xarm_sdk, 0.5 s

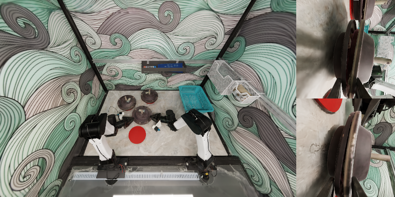R 346 27 51, 31 91 -27, 8 25 96, 25. L 327 201 52, 53 -81 -26, 15 -22 96, 23. Camera -55 60 795, 65 0 -76, 0 -100 0
right.set_servo_cartesian([346.3, 26.6, 50.6, 105.4, 0.4, 161.1])
right.set_gripper_position(240)
left.set_servo_cartesian([326.9, 200.5, 51.7, 105.4, 0.7, 33.2])
left.set_gripper_position(221)

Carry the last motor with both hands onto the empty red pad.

right.set_servo_cartesian([344.9, 26.8, 75.6, 105.8, 0.1, 161.6])
right.set_gripper_position(0)
left.set_servo_cartesian([325.3, 199.4, 79.5, 105.2, 0.7, 32.8])
left.set_gripper_position(0)
